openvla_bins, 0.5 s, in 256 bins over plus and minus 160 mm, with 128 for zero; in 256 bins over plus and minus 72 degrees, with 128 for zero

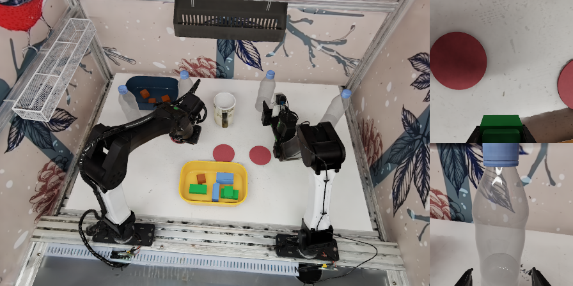R 229 -163 1085, -14 -81 57, 99 -12 8, 48. L -97 -21 1009, 7 22 97, 96 26 -13, 30. Camera 946, 1 -53 -85

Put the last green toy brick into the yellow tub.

128 128 128 128 128 128 138 147 163 89 132 125 121 0
